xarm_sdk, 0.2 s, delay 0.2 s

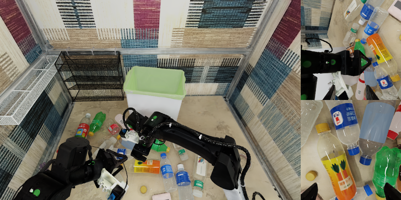R 277 75 140, 12 21 -97, 92 -40 3, 92. L 162 143 270, 41 -70 -58, -41 42 -81, 40. Camera -64 62 804, 70 -5 -71, -5 -100 1
right.set_servo_cartesian([277.2, 75.0, 139.7, 178.4, -13.9, 67.0])
right.set_gripper_position(845)
left.set_servo_cartesian([161.8, 143.2, 270.2, -125.7, -6.7, -144.9])
left.set_gripper_position(368)

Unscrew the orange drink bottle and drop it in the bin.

right.set_servo_cartesian([255.4, 79.0, 127.2, 179.6, -9.8, 78.0])
right.set_gripper_position(849)
left.set_servo_cartesian([157.8, 142.4, 281.0, -121.3, -1.3, -149.7])
left.set_gripper_position(377)
